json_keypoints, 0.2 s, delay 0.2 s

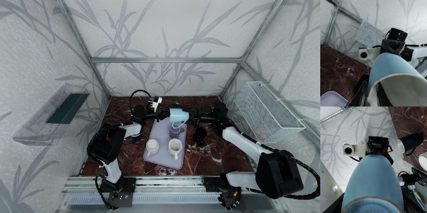R 311 -80 275, 15 99 -7, -39 -1 -92, 73. L 352 -5 259, 9 -99 11, -87 -2 49, 15. Camera -49 60 799, 64 0 -77, 0 -100 0
{"right": {"points": [292.9, -198.5, 284.0, 329.5, -79.9, 318.3, 292.9, -80.5, 232.5]}, "left": {"points": [341.0, 114.0, 245.4, 336.4, -5.1, 267.6, 366.7, -4.3, 250.4]}}

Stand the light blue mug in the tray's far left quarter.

{"right": {"points": [292.9, -198.2, 283.5, 323.1, -80.1, 298.2, 302.5, -80.3, 250.5]}, "left": {"points": [347.5, 108.3, 239.3, 349.8, -10.9, 256.2, 367.1, -10.3, 246.1]}}
